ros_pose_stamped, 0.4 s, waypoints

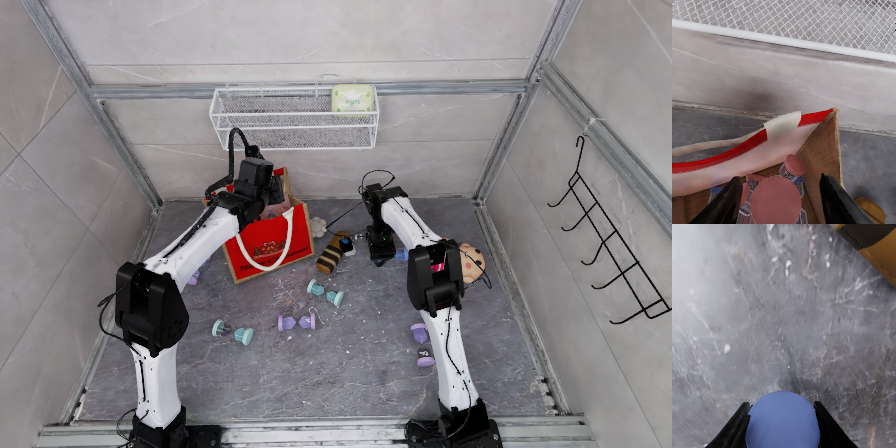R 462 -182 51, 0 0 -100, 100 9 0, 43. L 566 132 247, 85 1 -53, 8 -99 10, 55. Camera -110 -51 897, 64 -1 -77, -2 -100 -1
right_pose: {position: {x: 0.4622, y: -0.1816, z: 0.0510}, orientation: {x: -0.675, y: -0.738, z: 0.002, w: 0.001}}
right_gripper: {position: 0.0429}
left_pose: {position: {x: 0.5659, y: 0.1315, z: 0.2472}, orientation: {x: 0.873, y: 0.058, z: 0.484, w: 0.025}}
left_gripper: {position: 0.0547}

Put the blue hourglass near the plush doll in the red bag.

right_pose: {position: {x: 0.4684, y: -0.1515, z: 0.1393}, orientation: {x: -0.723, y: -0.683, z: -0.105, w: 0.015}}
right_gripper: {position: 0.0000}
left_pose: {position: {x: 0.5700, y: 0.1333, z: 0.2952}, orientation: {x: 0.869, y: 0.059, z: 0.490, w: 0.028}}
left_gripper: {position: 0.0551}
